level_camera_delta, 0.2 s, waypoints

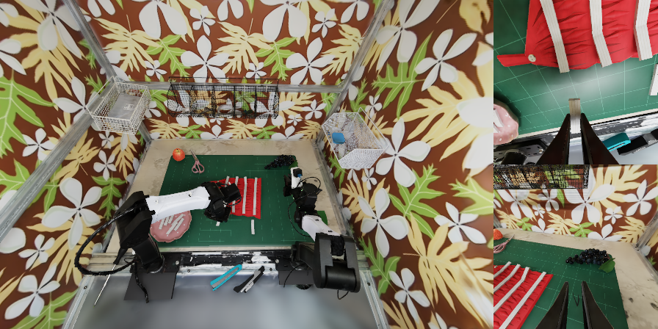R 214 724 468, -25 21 94, 97 0 26, 20. L -107 805 288, -1 100 0, 96 1 -28, 12. Camera 880, 2 80 60, 100 -2 0

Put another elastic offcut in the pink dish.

R500500500500500500499 L451492505501504499488
